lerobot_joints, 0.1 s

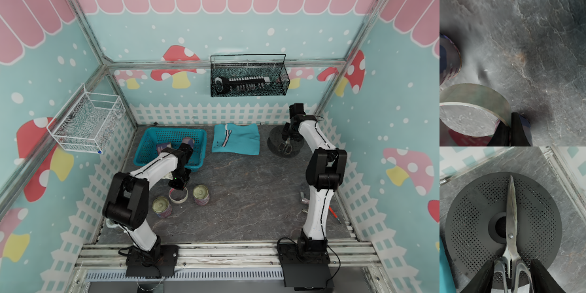R joints -1 127 114 -50 12 23, 541 -355 134, 44 -23 -87, -48 -88 -1, 37. L joints -20 97 67 -60 -1 -90, 277 210 73, -1 3 -100, 94 -33 -2, 4. Camera -118 42 881, 62 -1 -79, -1 -100 1
{"right_j1.pos": -0.9, "right_j2.pos": 126.8, "right_j3.pos": 114.4, "right_j4.pos": -49.8, "right_j5.pos": 12.0, "right_j6.pos": 23.4, "right_grip.pos": 40, "left_j1.pos": -19.8, "left_j2.pos": 97.4, "left_j3.pos": 66.5, "left_j4.pos": -59.8, "left_j5.pos": -1.4, "left_j6.pos": -89.7, "left_grip.pos": 4}

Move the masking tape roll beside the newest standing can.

{"right_j1.pos": -0.9, "right_j2.pos": 126.8, "right_j3.pos": 114.4, "right_j4.pos": -49.8, "right_j5.pos": 12.0, "right_j6.pos": 23.4, "right_grip.pos": 40, "left_j1.pos": -19.7, "left_j2.pos": 98.5, "left_j3.pos": 62.2, "left_j4.pos": -51.6, "left_j5.pos": -0.1, "left_j6.pos": -89.6, "left_grip.pos": 0}
